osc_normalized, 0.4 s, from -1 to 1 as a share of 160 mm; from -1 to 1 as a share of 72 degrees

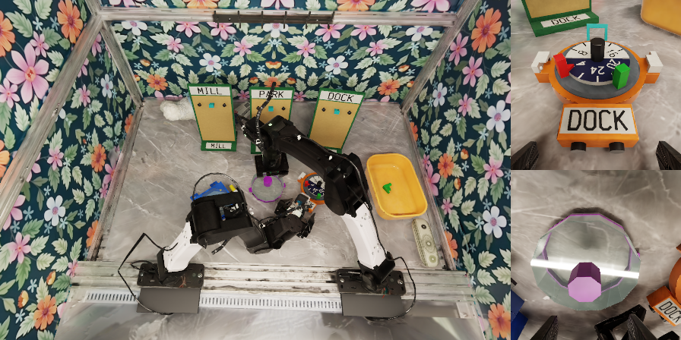R 314 4 101, -3 -2 -100, 15 -99 1, 55. L 231 -107 31, 75 -53 -39, -58 -81 -1, 88. Camera -187 37 990, 51 2 -86, 3 -100 0

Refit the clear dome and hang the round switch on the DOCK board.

[0.002, 0.002, 0.002, 0.000, 0.000, 0.000, -0.21, 0.000, 0.000, 0.000, 0.000, 0.000, 0.000, -0.90]
